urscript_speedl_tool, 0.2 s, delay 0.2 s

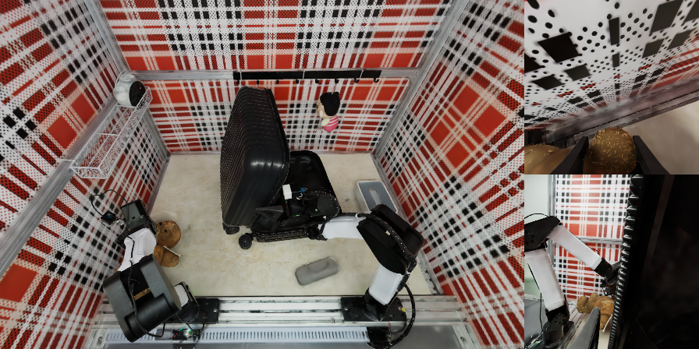R -16 568 347, -93 -32 -16, -14 -9 99, 24. L -492 758 335, -71 68 18, 31 7 95, 39. Camera 878, -1 77 64, 100 1 0

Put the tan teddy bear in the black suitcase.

speedl(in_tool([0.001, 0.000, -0.002, -0.01, 0.00, 0.01]), a=5) # right
rq_move(255) # right
speedl(in_tool([0.013, 0.006, -0.132, -0.31, -0.07, 0.24]), a=5) # left
rq_move(255) # left
